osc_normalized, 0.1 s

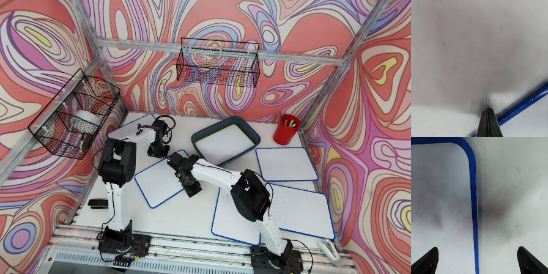R 258 86 37, 13 11 -99, -75 -63 -17, 86. L 415 250 14, 10 2 -99, -9 -100 -2, 0. Camera -116 -9 881, 63 3 -78, 8 -100 3

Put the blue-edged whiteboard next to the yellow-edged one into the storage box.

[0.000, 0.000, 0.000, 0.000, 0.000, 0.000, -0.76, -0.024, -0.024, 0.003, 0.000, -0.001, -0.010, 1.00]
